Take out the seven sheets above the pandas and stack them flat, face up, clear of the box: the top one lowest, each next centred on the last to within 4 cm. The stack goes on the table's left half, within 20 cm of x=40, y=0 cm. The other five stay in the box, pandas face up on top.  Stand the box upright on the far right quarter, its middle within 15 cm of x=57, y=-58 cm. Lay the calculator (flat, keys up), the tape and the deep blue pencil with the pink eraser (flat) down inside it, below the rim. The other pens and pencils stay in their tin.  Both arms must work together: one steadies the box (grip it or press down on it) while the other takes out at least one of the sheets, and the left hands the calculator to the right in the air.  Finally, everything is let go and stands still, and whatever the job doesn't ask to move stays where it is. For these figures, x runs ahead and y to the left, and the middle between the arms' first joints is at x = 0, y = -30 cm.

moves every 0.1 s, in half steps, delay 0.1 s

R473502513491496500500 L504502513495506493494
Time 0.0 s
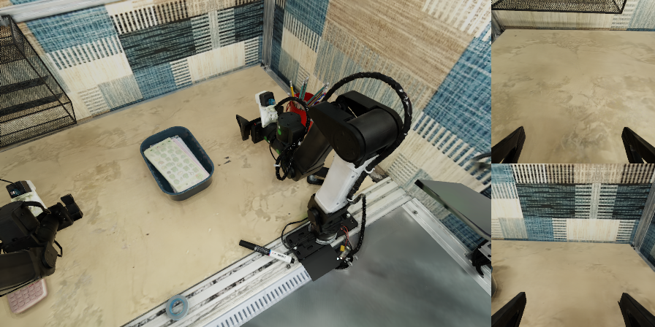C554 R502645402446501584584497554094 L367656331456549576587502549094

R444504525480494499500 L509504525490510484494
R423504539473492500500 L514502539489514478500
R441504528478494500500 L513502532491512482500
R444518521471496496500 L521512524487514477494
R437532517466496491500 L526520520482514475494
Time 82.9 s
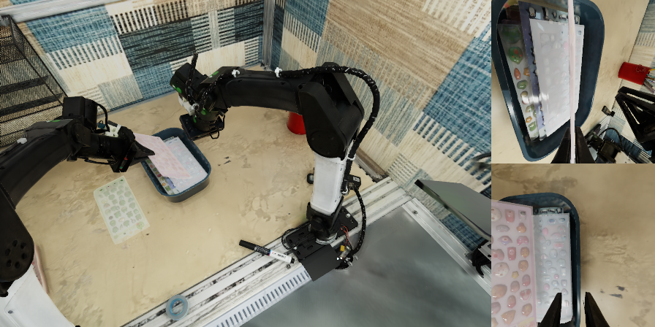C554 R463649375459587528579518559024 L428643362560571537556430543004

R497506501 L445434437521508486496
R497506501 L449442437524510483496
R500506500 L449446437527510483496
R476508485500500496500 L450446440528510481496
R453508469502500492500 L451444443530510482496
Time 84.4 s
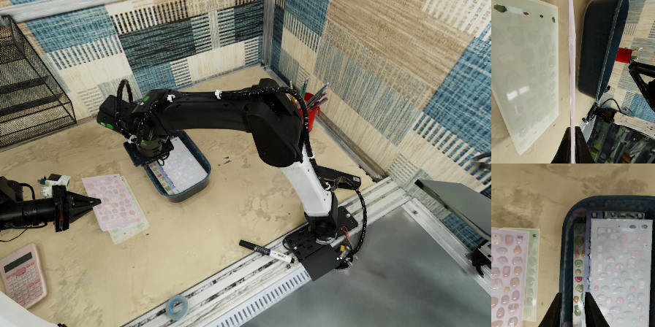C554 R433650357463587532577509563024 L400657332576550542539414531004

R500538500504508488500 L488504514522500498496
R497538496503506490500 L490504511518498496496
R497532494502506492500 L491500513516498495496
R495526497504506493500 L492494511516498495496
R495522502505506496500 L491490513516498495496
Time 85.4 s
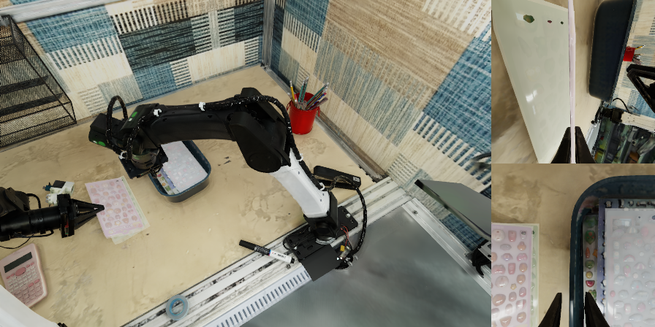C554 R430658353468589533579505562024 L398665332576547544540412525004

R503510508504504497500 L494484508506496497496
R503508508504504497500 L494484508506496497496
R505510507503504495500 L494484508506496497496
R507510508503504495500 L494484508506496497496
R506510505503502495500 L495484506505496496496
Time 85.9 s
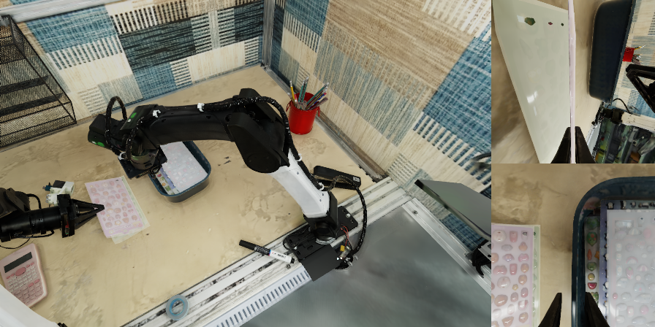C554 R429658354468588534579505561024 L398666333576547545540412524004

R507510504 L496484507505498496496
R505506503 L499484506506498497496
R506504501 L499486506
R504502500 L499490506
L498492504
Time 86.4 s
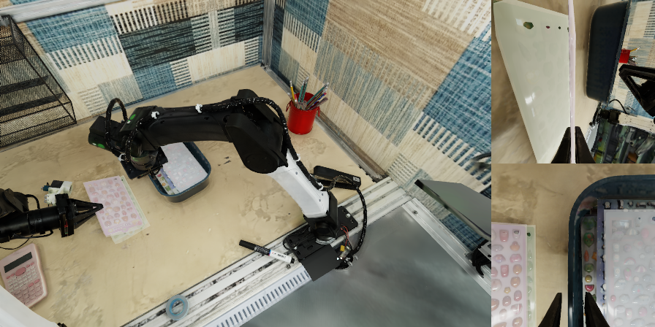C554 R430659354470589535580503561024 L398665333577545546538411523004

L498494504
L498494504
L498496504
L499496502
L499496502
L499496502
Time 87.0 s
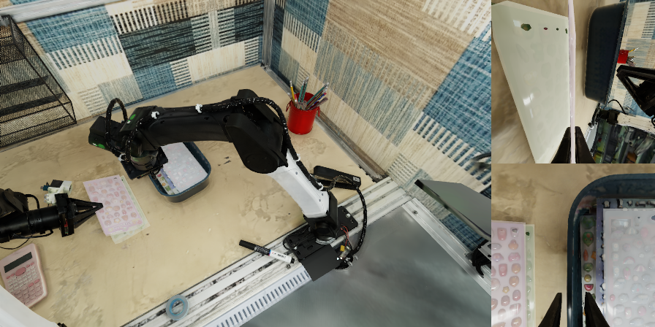C554 R430660354470589535580503561024 L398664333577544547537410523004

L499496502
L500496500
hold
hold
hold
hold
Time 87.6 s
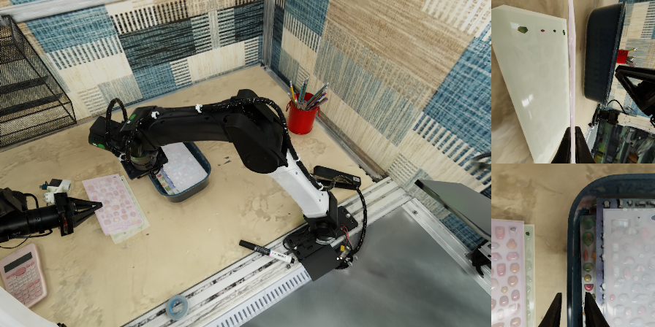C554 R430660354470589535580503561024 L398664334576544547538410522004

hold
R499514502 L500508500
R496528503 L500516500
R496536503 L502518501496502503514
R499542502 L506522501493502505506
R499542502 L508526502489500508512
R499540502 L508528502487500511505
R499530502 L513530500486502513515
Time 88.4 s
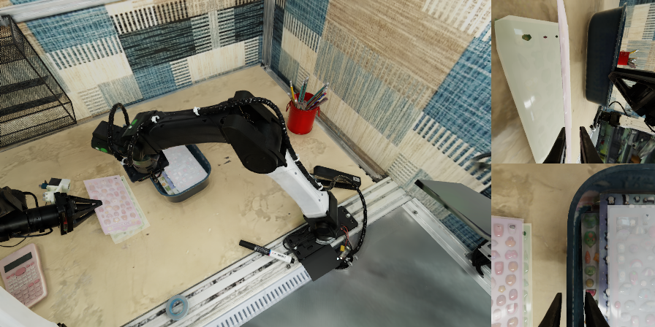C554 R430664354470589535580503561024 L397665335575546548540411523018

R499524502 L514528498486502513510
R499518502 L511524497489500512505
R501516503 L507520495491500509500
R502518501 L491518486492500507500
R504518502 L481516481493502505500
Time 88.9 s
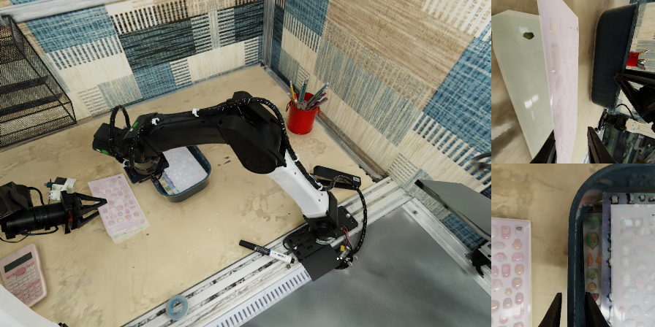C554 R429665354469588535580504561024 L398666335573551546544414526028

R504516502 L476516476494502503500
R502510501 L476516476494502503500
L481520476494502503500
L488524476491504500500
L487524477491504500500
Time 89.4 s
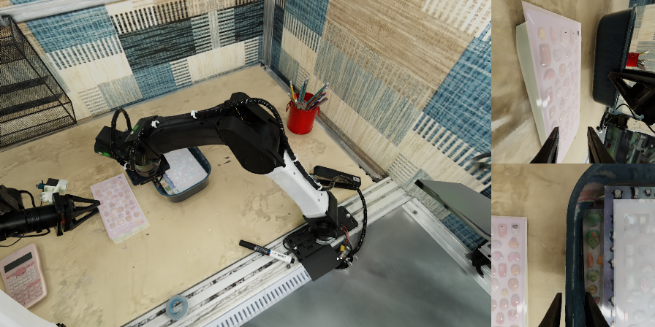C554 R429667354470589535580503561024 L395665333572551547545414525028

L484524478491504500500
L487528477491504500500
L495528479489504499500
L500528482489504499500
L503528486489504499500
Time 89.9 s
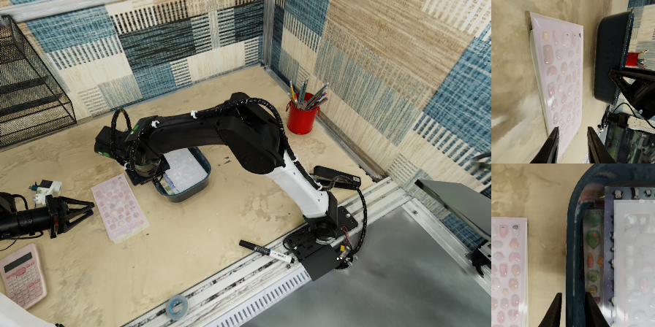C554 R429667354470589535580503561024 L392664332572551547546414524028

L502528488489504499500
L502528488489502499500
L502528488489502499500
L502524488489502499500
L502516492494502499500
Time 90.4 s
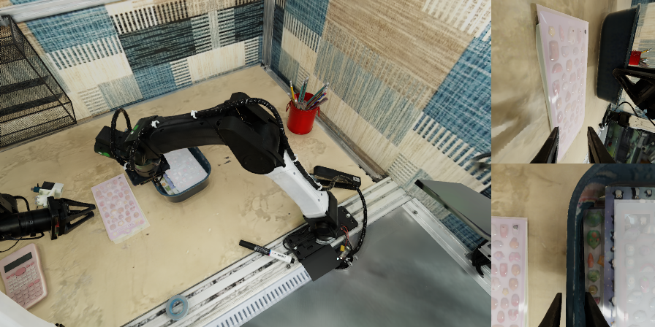C554 R429667354470589535579503561024 L392667331572553545546415526028

L501508494
hold
hold
hold
hold
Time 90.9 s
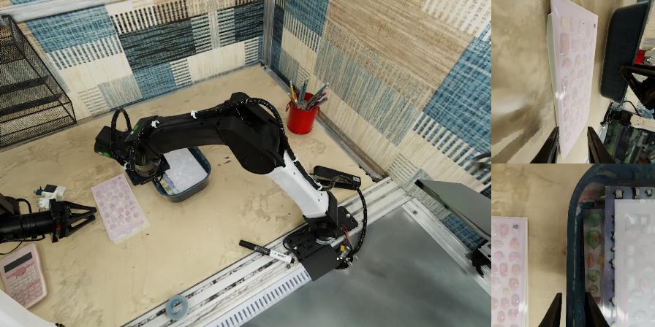C554 R429667354470589535579503561024 L392668330573553544546415527028

hold
R500498500500500500540
R500498500500500500540
R500498500500500500540
R500498500500500500525
R500498500500500500516
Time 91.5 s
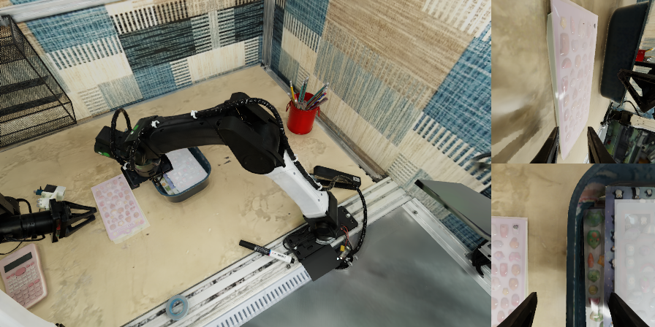C554 R429667354470589535579503561084 L392668330573553544546415527028

hold
hold
hold
hold
R502468501500500500486
R502438501500500500486
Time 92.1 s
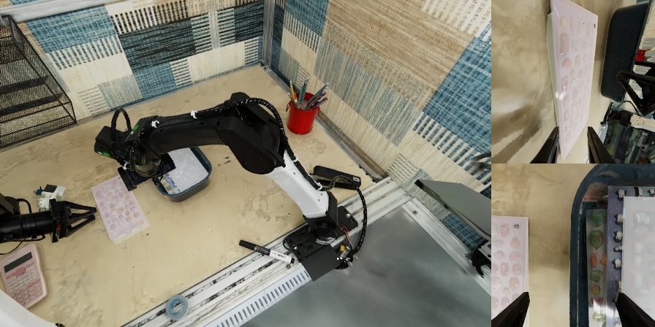C554 R430667354470589534579503561082 L392668330573553544546415527028

R497440501502500501492
R497426501501500503483 L507458508497498505500
R504422500500500500484 L514418516494498508500
R529428517499500502480 L518390521494498512500
R551446531498500504488 L521380524494498515500
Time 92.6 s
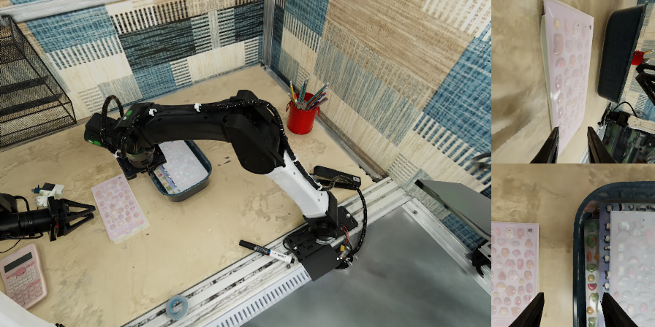C554 R428654355469588535579504561053 L392661332571555544547417528028

R572468540496500503493 L523398516489496512500
R577474547495500509488 L532424517485496508500
R566474546494498515488 L541436521482494509500
R555476538494494520493 L546440528484496510500
R548474538495494522500 L554452539487494511505
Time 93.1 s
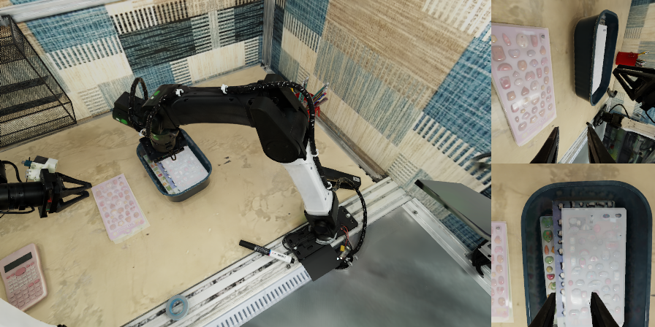C554 R446653364472591532581505558035 L399644337568561541552421532028

R547478540496494525500 L556466549491492513505
R545478539496492525500 L556482552493492514500
R540494536497492523500 L554490562495492513500
R533510533498492521500 L551490571501490512500
R526522527500492518500 L547492574505490512500
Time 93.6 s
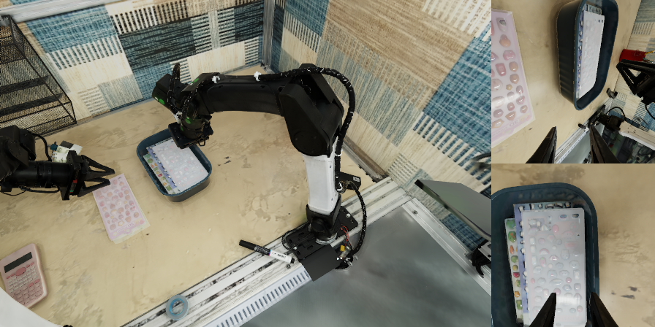C554 R460654374466590528581513557035 L413641345565567535556426538032

R508540515501492516500 L549504575504490509500
R488548505503492515500 L549512575505490507500
R478550500505492516500 L547518574503492506500
R475534500505494516500 L532512560506492505500
R476518503504496513500 L523508555508492506500
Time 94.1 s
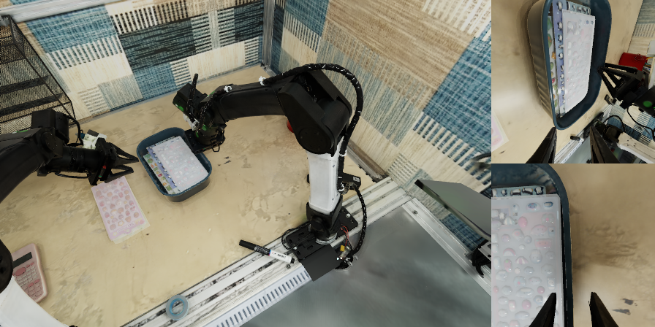C554 R464665375463589527580515558035 L424644354564569534557427539032

R478506502503496511500 L518508548509492505500
R481502501502498510500 L521510547509494505500
R486504497501498507500 L523512543509496505500
R488506496 L518510539508496506500
R491506495 L515504537508496506500
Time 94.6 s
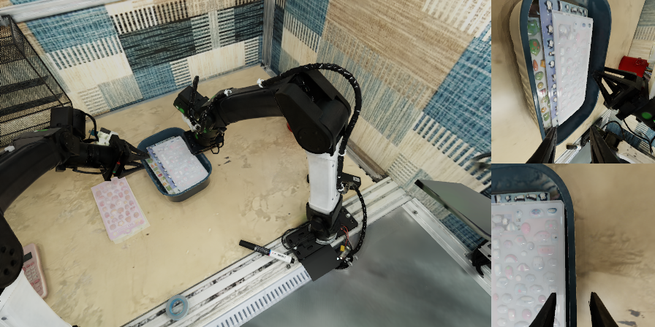C554 R462665376461587528579517559035 L428646358564569535556428540032

R494506495 L513502536509496505500
R494504495 L513502536509496505500
R496502495 L512504533509496505500
R497500496 L510504532509496505500
L508500529509496505500
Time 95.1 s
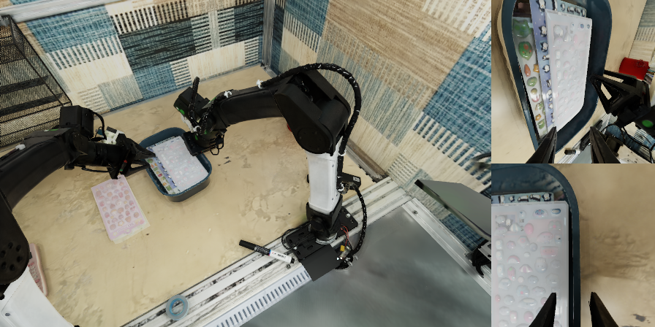C554 R461666376458587528578518560035 L431648361563569535556428540032

L504498527509496505500
L503496524509498505500
L501496523509498505500
L502496522509498505500
L502496522509498505500
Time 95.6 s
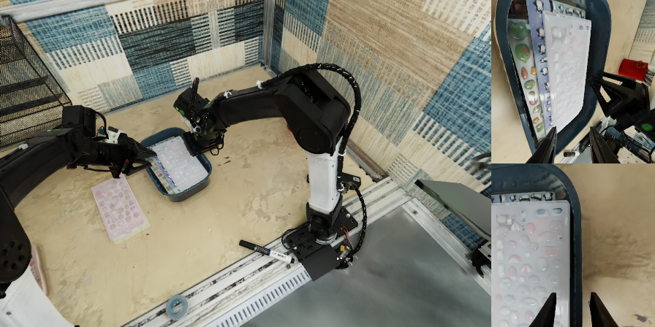C554 R461666376458587528578518560035 L431648362563569536556428540032

L501496519507498504500
L500498513505498503500
L498498508
hold
hold
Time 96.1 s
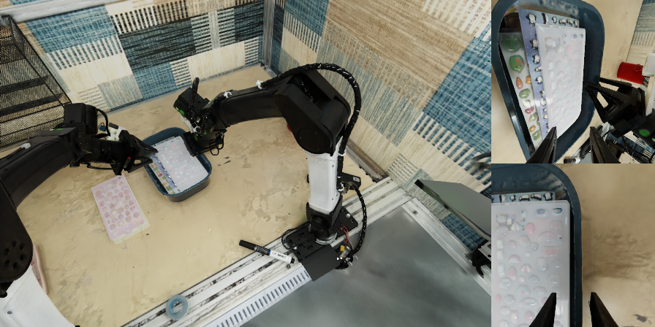C554 R461666376458587528578518560035 L431648364561569539557427538032

hold
hold
R506502501500498500500 L514518503499500502513
R512504502 L523530508496500503513
R512502504 L525534508496500503507
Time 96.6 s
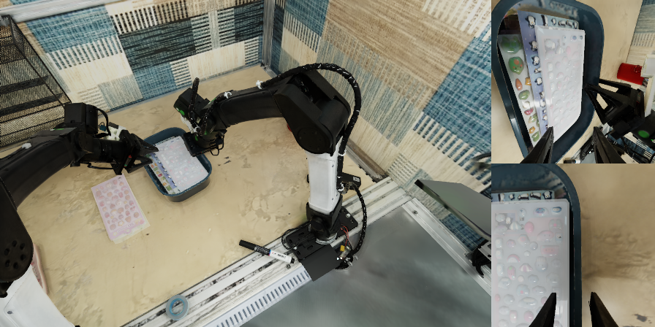C554 R461667375459587527578518560035 L432648365561569540557427538042

R505498507 L521540507495498502509
R499496511 L512536506496496503509
R497498510503496504500 L511532506496496503505
R497498510 L511532501
R496498512 L510534498495498502500
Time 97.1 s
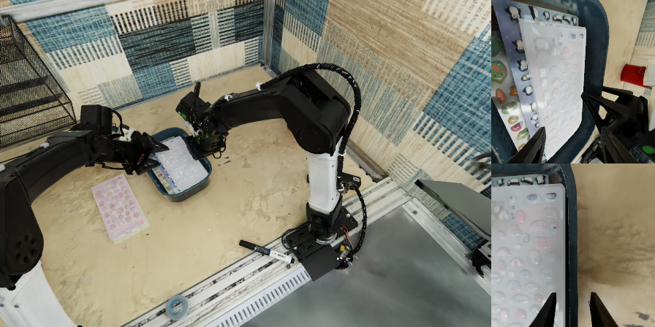C554 R462669374460588526578518560035 L437653368559570539558429539054

R496498512 L506530497
R499504511 L502524492
R499512511 L500520491
R500516509 L498518490
R499512511 L499516488
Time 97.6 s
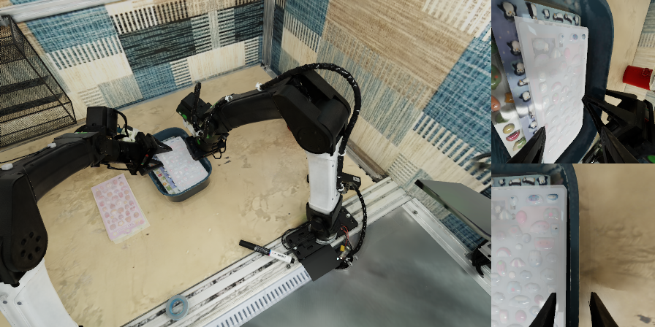C554 R462670374459587526577518561035 L437654368559570540559429539054

R499508511 L499518488
R499506511 L499514488
R499506511 L500508496
R500506509
R501504507
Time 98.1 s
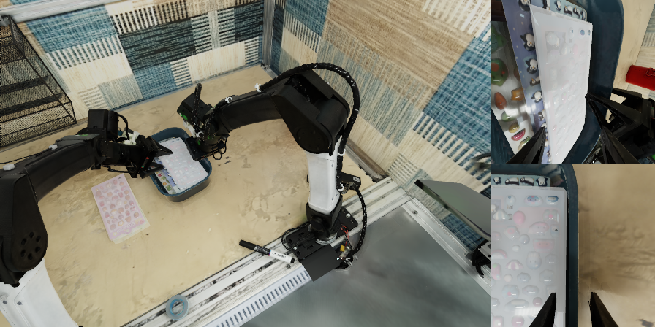C554 R462670375458587526577519561035 L437656367559571538559430540054

R500502504
hold
hold
hold
hold
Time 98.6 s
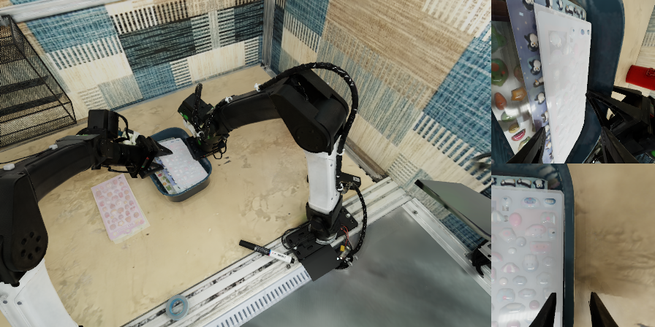C554 R462671375458587526577518561035 L437657367559571538559430541054

R500506500
R500510500
R501510498
R502510496
R502508496
R504508497
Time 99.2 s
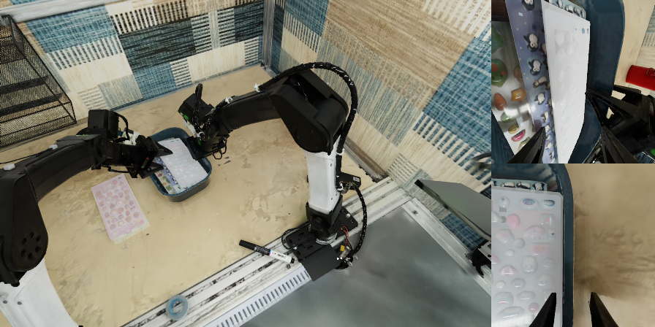C554 R462671376457586527577519561035 L437657367559571538559430541054

R504508497
R503508495
R503508495
R505508496
R506506497
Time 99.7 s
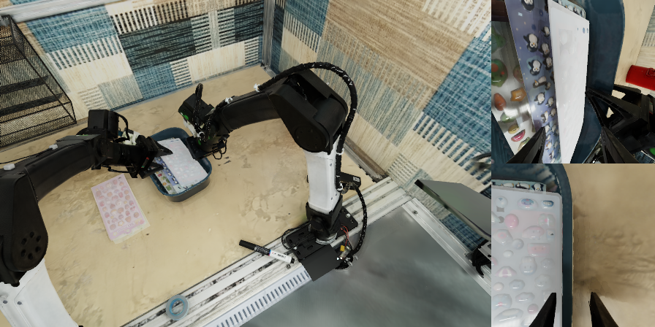C554 R462671376457586527577519561035 L437657367559571538559430541054

R506506497
R505506496
R504504497
hold
R498492499
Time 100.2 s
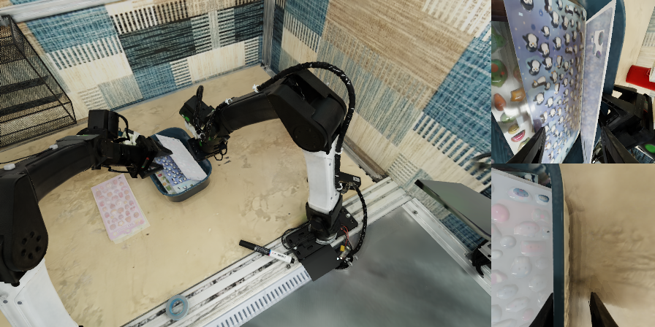C554 R463673376459587526577518561035 L437657367559571538559430541054

R495488502
R494488503
R494488503
R494488503
R494488503
R494488503
R494488503
R495488502
R495490502
R495490502
R496490503
R495490502
R496492503
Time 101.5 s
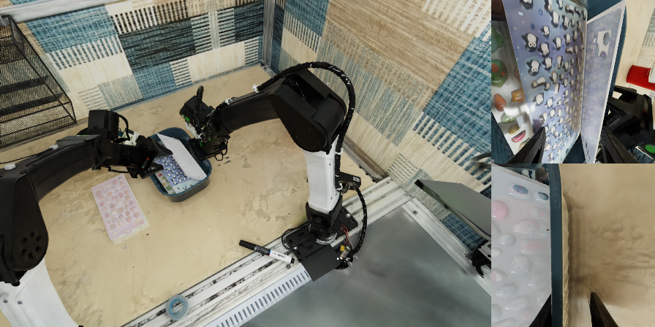C554 R463673376459587526577518561035 L437657367559571538559430541054

R496496503
R496498503
R496498503
L515496510496500507492
L530496520490500515492
L542496531487500520486
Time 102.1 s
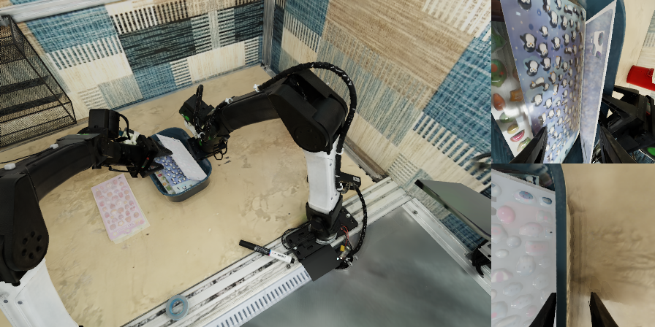C554 R462672376458587527577518561035 L439655369557573538561431540046

L546510528481498524490
R500472500 L521524507479496518495
R500442500 L498528490480494512500
R501446498 L482528482483494507500
R506434497 L484518487489494503500
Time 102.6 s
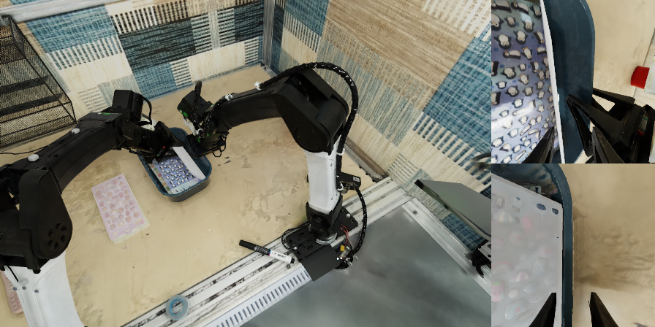C554 R461665377456586528577519561035 L447653373551580533567440543037

R514436491497500494500 L487508495492496503500
R517460489495500493500 L488506498495496502500
R516450490497500494500 L488504498495496502486
R520444488496500491500 L486506497496498500486
R516456490495500493500 L486506497496498500492
